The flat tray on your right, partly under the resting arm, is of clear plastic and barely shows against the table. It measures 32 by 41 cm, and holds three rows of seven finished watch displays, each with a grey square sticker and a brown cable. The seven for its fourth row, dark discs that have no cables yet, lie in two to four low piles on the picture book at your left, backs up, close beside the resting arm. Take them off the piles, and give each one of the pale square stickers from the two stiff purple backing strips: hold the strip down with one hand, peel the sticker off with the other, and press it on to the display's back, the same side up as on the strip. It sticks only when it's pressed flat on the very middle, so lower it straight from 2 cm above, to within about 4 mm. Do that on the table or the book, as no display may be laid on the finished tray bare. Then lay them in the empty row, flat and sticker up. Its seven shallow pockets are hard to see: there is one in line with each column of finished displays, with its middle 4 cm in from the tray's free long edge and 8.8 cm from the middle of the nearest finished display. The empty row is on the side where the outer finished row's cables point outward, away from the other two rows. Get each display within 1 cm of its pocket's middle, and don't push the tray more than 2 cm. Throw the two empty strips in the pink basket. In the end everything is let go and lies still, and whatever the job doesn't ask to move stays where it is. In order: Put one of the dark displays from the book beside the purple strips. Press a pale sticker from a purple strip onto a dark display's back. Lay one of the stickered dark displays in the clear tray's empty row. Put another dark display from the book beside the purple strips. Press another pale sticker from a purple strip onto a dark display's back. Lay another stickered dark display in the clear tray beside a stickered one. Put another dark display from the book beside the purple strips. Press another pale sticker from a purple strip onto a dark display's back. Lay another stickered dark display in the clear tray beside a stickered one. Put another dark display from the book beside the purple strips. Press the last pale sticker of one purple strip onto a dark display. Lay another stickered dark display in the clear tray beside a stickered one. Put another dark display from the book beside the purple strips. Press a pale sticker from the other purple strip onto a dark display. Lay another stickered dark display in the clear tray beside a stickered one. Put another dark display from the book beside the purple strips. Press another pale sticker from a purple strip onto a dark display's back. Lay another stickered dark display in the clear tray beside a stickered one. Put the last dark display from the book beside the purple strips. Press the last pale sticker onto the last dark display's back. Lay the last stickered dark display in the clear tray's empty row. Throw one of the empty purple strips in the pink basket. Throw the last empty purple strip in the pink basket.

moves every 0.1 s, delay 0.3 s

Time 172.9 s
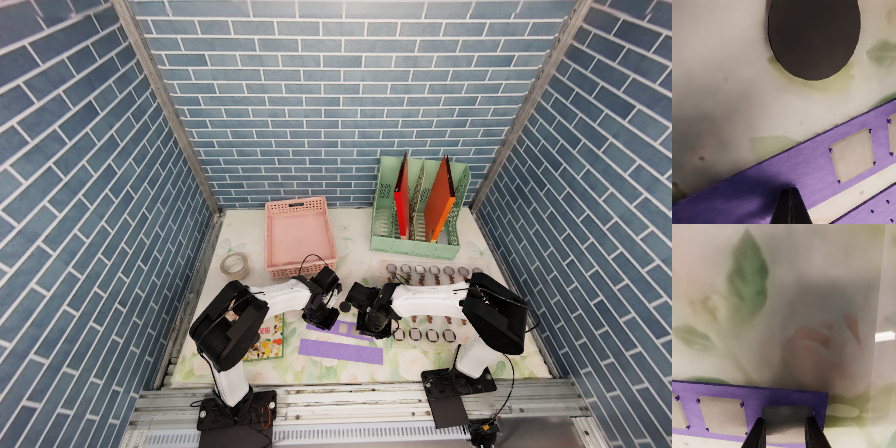C549 R527721329490599505598510485023 L497721335531595497585471455000

R500479499497500490500 L495504497499500503500
R505487496498500493500 L495504497
R511494494498501495500 L495504498
R508495496499501497500 L495504498
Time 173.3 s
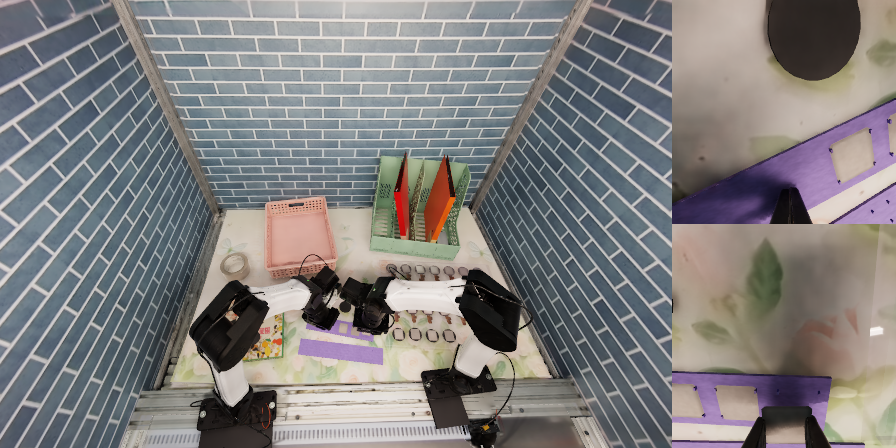C549 R526717329497600502599504485023 L497721335531595497585471455000

R504494497 L495504498
R502494498 L495504497
R500494499 L495504497
R499495500 L495504497
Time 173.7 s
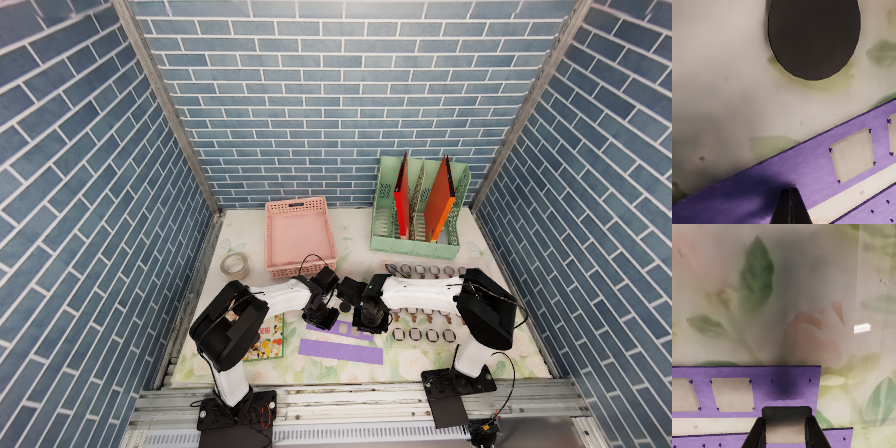C549 R527716329502600501599498485023 L497721335531595497585471455000

R498495501 L495504497
R497495501 L495504498
R497495502 L495504498
R497497501 L495504497
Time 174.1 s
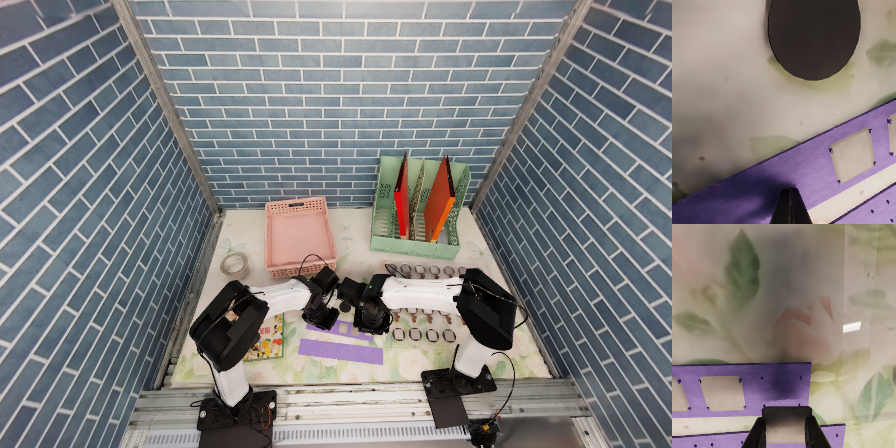C549 R529716328504600500599496485023 L497721335531595497585471455000

R498499501 L495504497
L495504497
L495504498
L497498498
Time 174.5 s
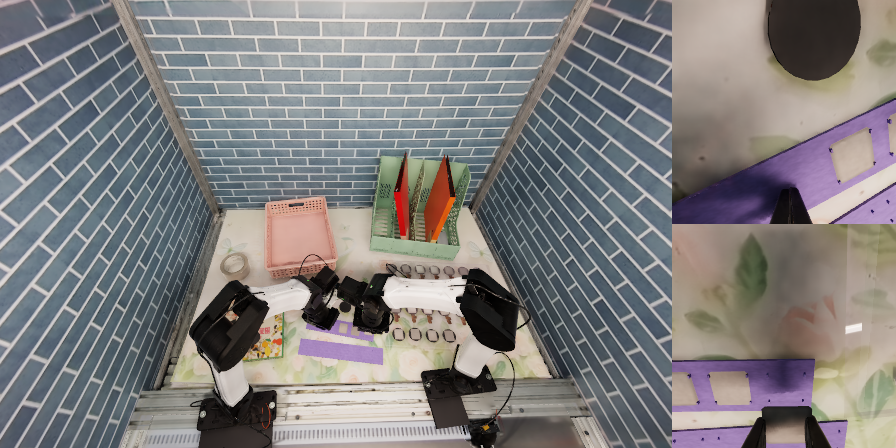C549 R528715328502600501599498485023 L497721335531595497585471455000

L498491499
L498484499
L500477501
R494498508500498500500 L499469506501502499500
R487496517 L498460511503505497500
R481495526500496500500 L489463518506509497540
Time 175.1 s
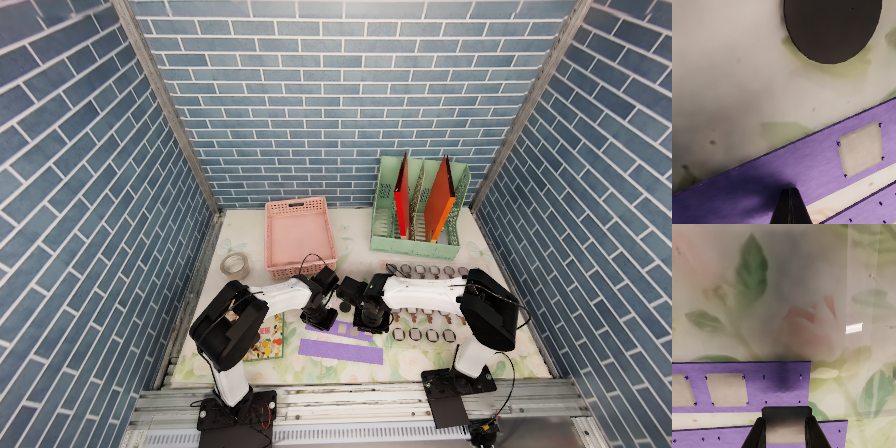C549 R528715328502600501599498485023 L494721333525597494586475456000

R481499530499495498500 L477468522507512497540
R486502530498494496500 L471475522508514499534
R487503529497493496500 L469478523508516499511
R487503529497493495500 L471478525509518499506
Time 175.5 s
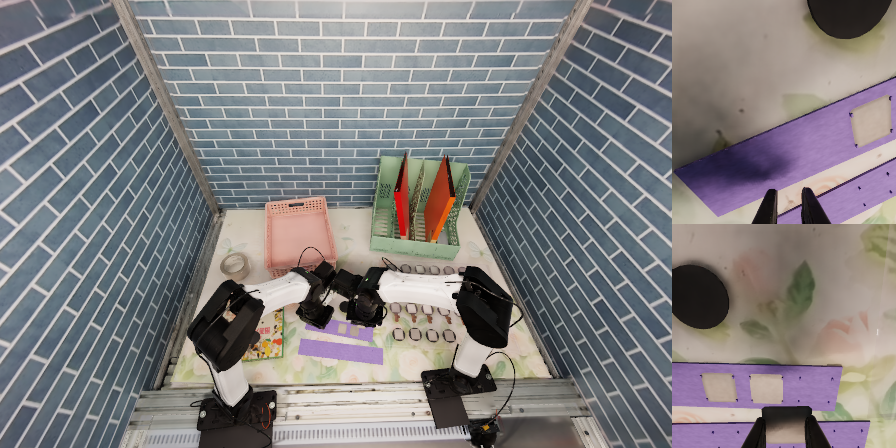C549 R521711334498600503599502487023 L490717334519598491586479453026

R488504528497493495500 L471477527510519498500
R492508522497494495500 L471478528510519499500
R497512516497495495500 L469479527510519499500
R500515512497496495500 L470480527510519500500
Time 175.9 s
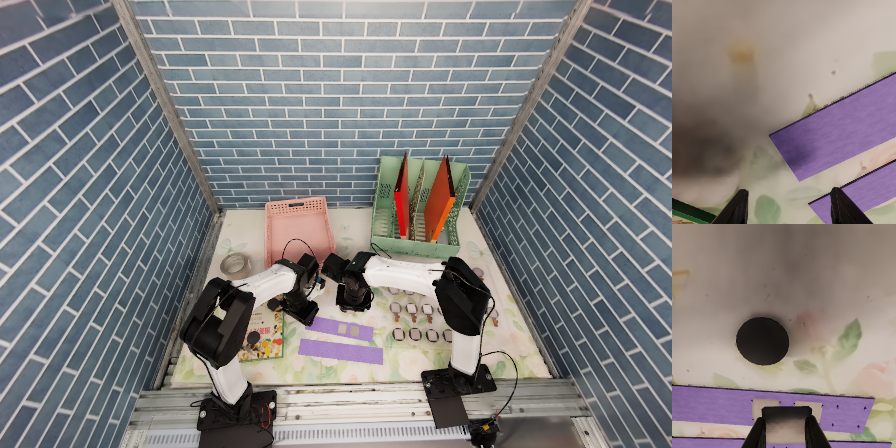C549 R513709344498600503600502491023 L476716338512599489581484443049

R503514508497497496500 L471481527510518500500
R505512506497498496500 L475482526510517500500
R506510503497499497500 L479484525509515499500
R505509503498499497500 L484485523508513498500
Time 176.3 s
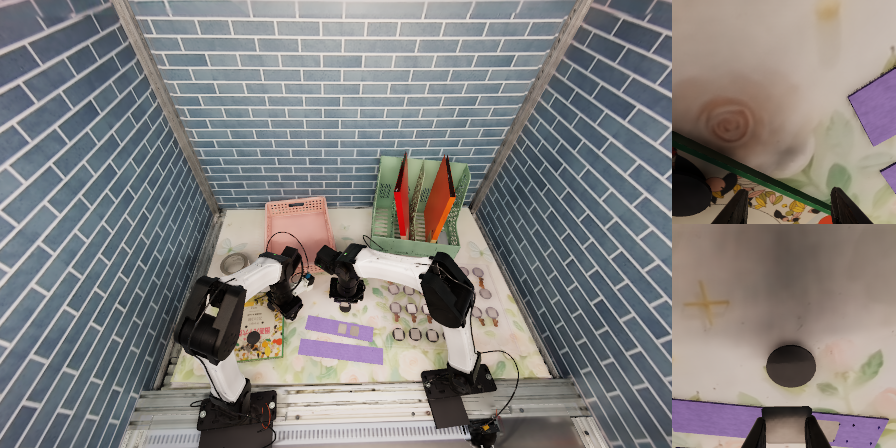C549 R509710349499600503600501495023 L463715343506599490572489431049

R505510502498499497500 L489486521508511498500
R505510502498499497500 L493489519507509498500
R505509502498500497500 L496491518507507497500
R503505501 L498492518507506497500
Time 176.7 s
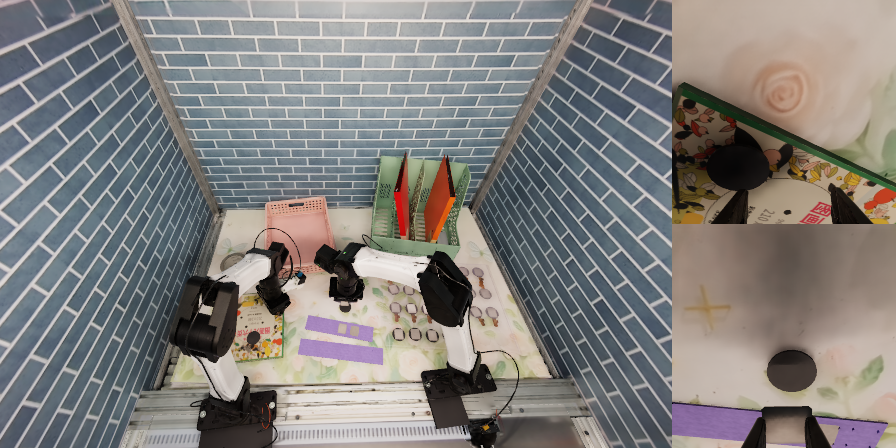C549 R509710350499600503600501496023 L454713347501600492563493423049

R501502501 L499492519508504496500
L499492520508504496500
L499493520508504496500
L500493519508503496500
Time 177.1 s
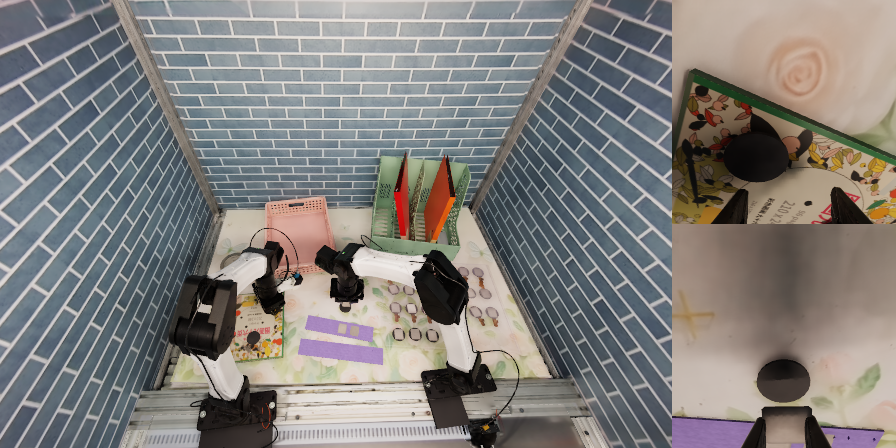C549 R511713350502600501600498497023 L450714347498600492558494418049

L503492518508502496500
L506491516508501496500
L507490515507501496500
L507491514507500495500
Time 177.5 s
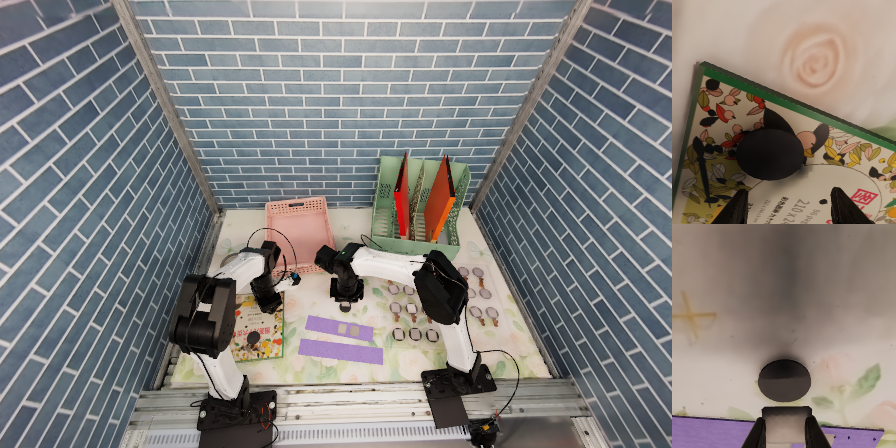C549 R510713350502600501600498497023 L447715349497600493555495417049

L507490514506500495500
L507491513506500495500
L506491511505500496500
L505492508504500497500
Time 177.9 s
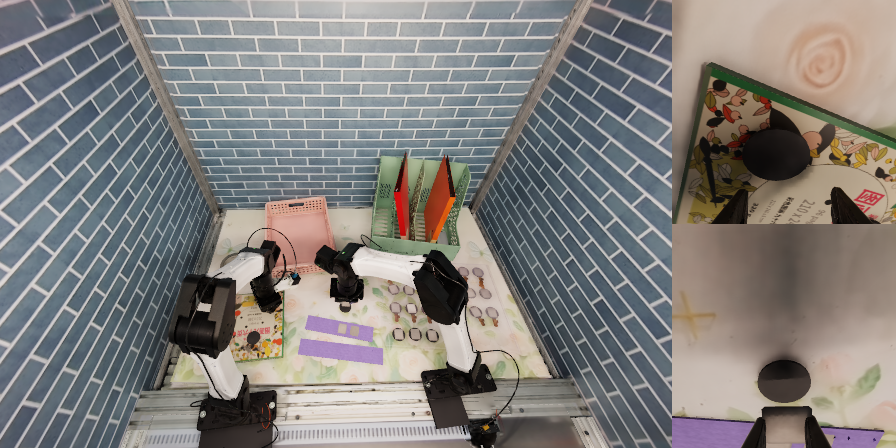C549 R510713350502600501600498497023 L447715349497600494554497416049

L503494505503500498500
L501495503
L500496501
L500498500
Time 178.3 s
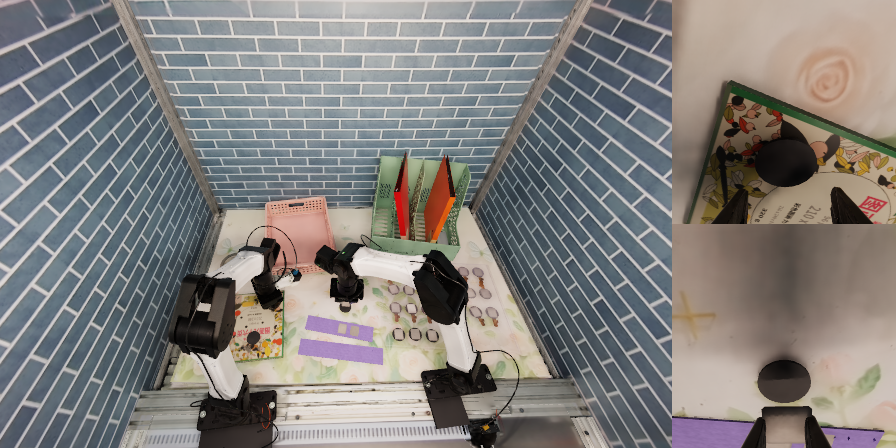C549 R510713350502600501600498497023 L449714352500600497554498416049

hold
hold
hold
R499504500 L500508500
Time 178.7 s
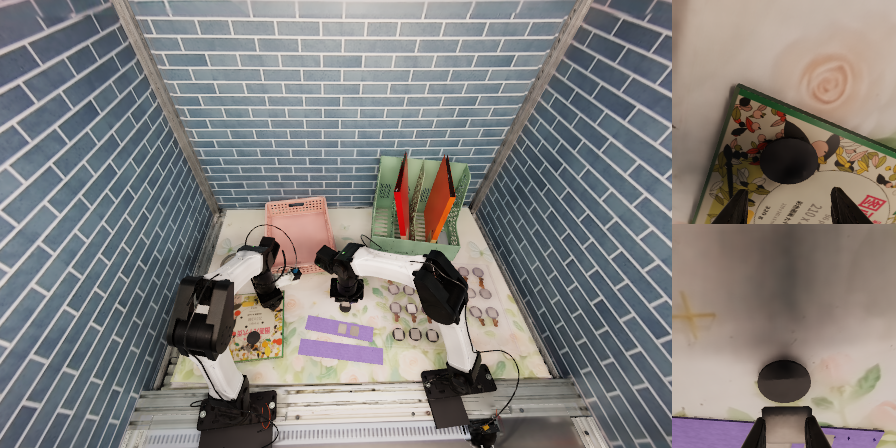C549 R510713350502600501600498497023 L449712352501600499554499416049

R499508500 L500514500
R498511500 L500518499
R498513500 L500519496
R498513500 L500519494497500501500
R500514499 L499518493496500501500
R500513499 L499517493495500501500
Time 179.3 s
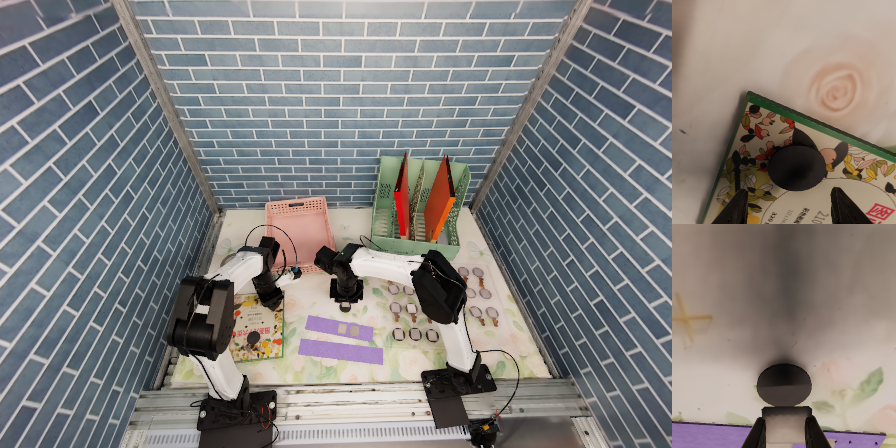C549 R510714351503600500600497497023 L449713354502600502554501416049

R501513498 L499517492495500501500
R500513498 L499517491495500501500
R501514498 L499517491496500501500
R501512498 L499517491495500501500
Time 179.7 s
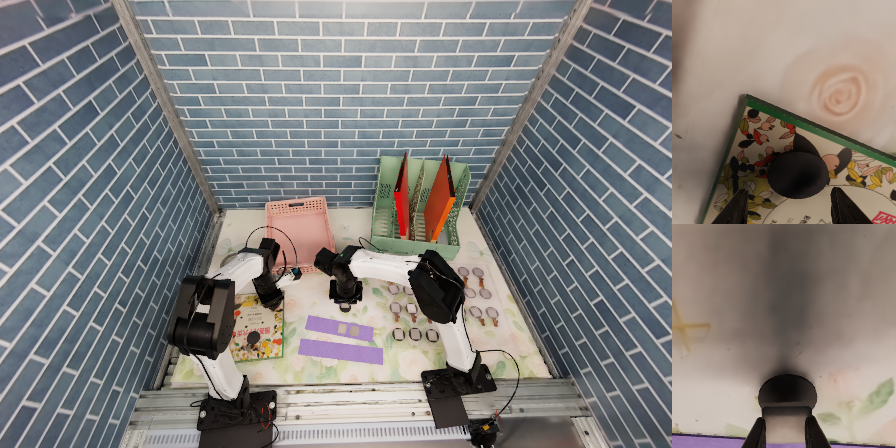C549 R510717351502600501600498497023 L449715354502600502554501416049

R501509498 L499515491495500501500
R501507498 L499514492495500501500
R501506498 L499513492495500501500
R501506498 L499513491495500501500
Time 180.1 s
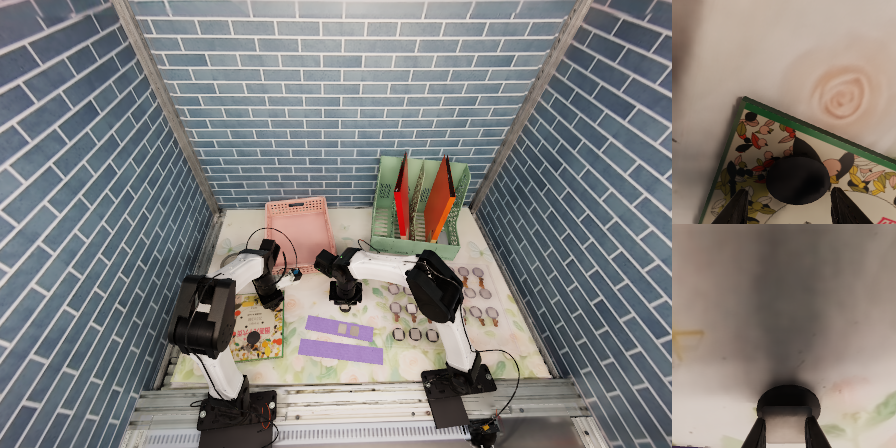C549 R510719351502600501600498497023 L449716354502600502554501416049

R502506498 L499511492496500501500
R502505498 L500507494
R500503499 L500502498
R500501499
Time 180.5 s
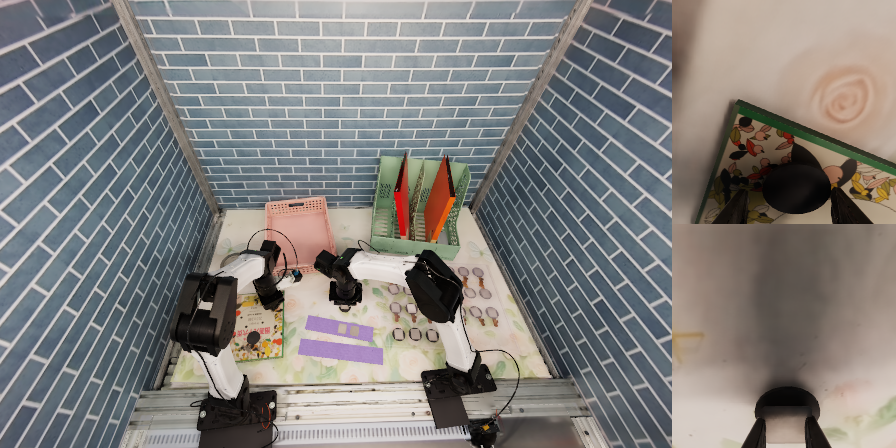C549 R510720351502600501600498497023 L449718353501600500554500416049

hold
hold
hold
hold
